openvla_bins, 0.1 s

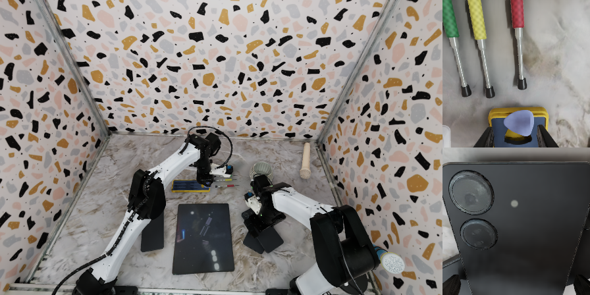R 157 303 821, -3 68 74, 86 -36 36, 100. L -57 148 939, 12 67 74, 3 74 -67, 40. Camera 831, 3 -68 -74

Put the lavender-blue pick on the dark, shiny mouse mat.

128 128 128 128 128 128 243 127 128 128 128 127 129 113
